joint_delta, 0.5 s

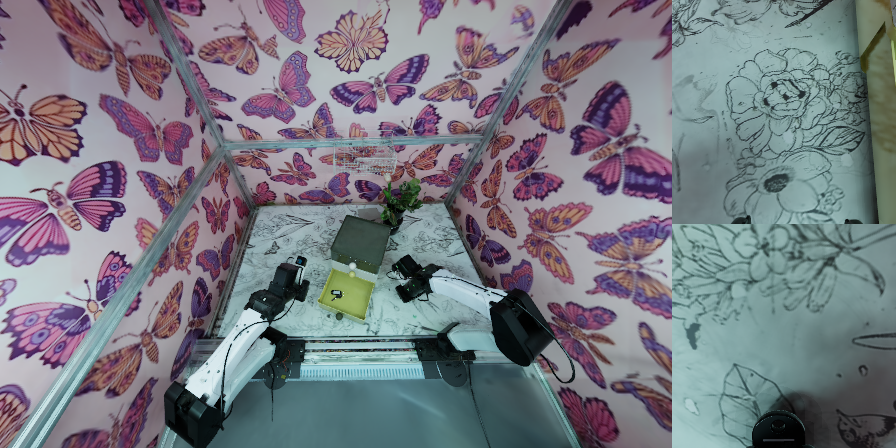R joints 30 77 38 -44 2 6, 191 -198 23, 11 5 -99, 40 -92 0, 20. L joints -24 43 33 -41 -2 -1, 213 215 122, 59 -24 -77, -37 -93 0, 38. Camera -113 69 877, 63 1 -77, -1 -100 -3

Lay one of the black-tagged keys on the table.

R501505490518502500516 L500500500500500500499
